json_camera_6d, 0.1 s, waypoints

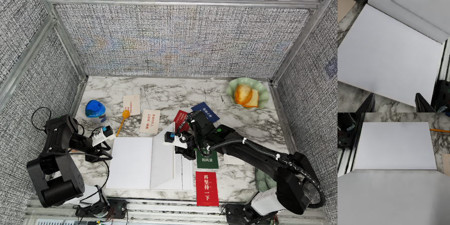R 18 159 831, -71 41 57, 0 -81 58, 0. L -254 169 856, 64 42 64, 34 60 -73, 49. Camera 933, 0 -56 -83
{"right": {"position": [0.018, 0.159, 0.831], "rotation": [-0.703, -0.415, -0.578, 0.002, -0.814, 0.581], "gripper": 0.000}, "left": {"position": [-0.254, 0.169, 0.856], "rotation": [0.689, -0.683, -0.240, 0.339, 0.597, -0.727], "gripper": 0.049}}

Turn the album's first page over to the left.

{"right": {"position": [-0.010, 0.140, 0.817], "rotation": [-0.673, -0.435, -0.599, 0.022, -0.821, 0.571], "gripper": 0.000}, "left": {"position": [-0.219, 0.153, 0.830], "rotation": [0.411, -0.899, -0.148, 0.511, 0.362, -0.779], "gripper": 0.050}}
